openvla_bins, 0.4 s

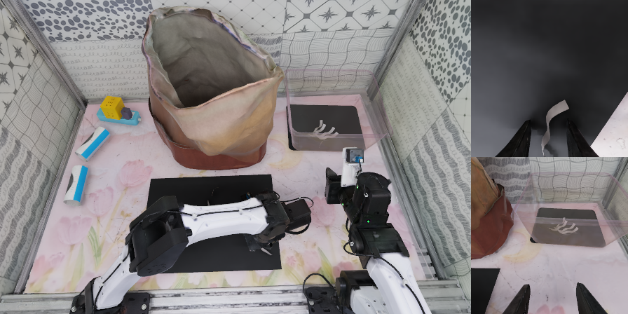R 270 39 763, -2 -54 84, 100 -5 -1, 43. L 69 231 837, -5 41 91, 92 -34 20, 35. Camera 850, -3 -54 -84

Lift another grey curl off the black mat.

128 128 128 128 128 128 128 128 128 128 127 128 128 101
